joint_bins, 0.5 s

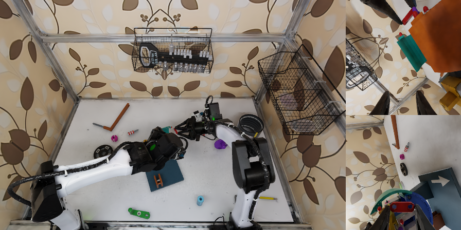R joints 10 108 72 -17 -59 52, 397 -83 154, 15 90 -40, -25 -36 -90, 33. L joints -61 98 82 -35 -55 73, 320 5 248, 89 9 -45, -44 45 -78, 34. Camera -112 -78 901, 63 3 -78, 2 -100 -2

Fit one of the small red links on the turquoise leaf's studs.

128 127 127 130 128 129 0 128 128 128 128 128 128 94
